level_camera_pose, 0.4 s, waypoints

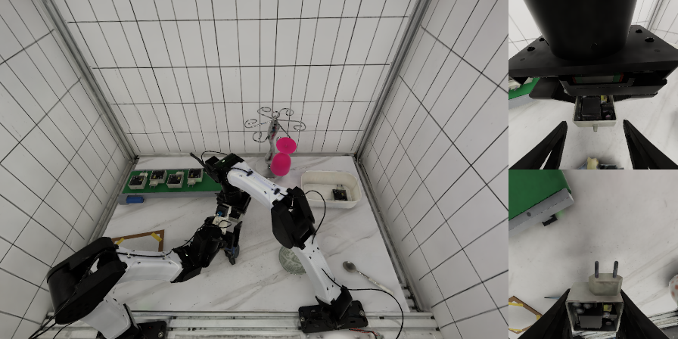R -81 746 482, 5 100 6, 92 -2 -39, 59. L -102 744 430, 34 37 86, 93 2 -37, 76. Camera 860, -2 74 67, 100 2 0
R480686370505600506592498461059 L475686358534537586593502463076

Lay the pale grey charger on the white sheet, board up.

R480686371504600506592499461045 L476686361535536586593501462072
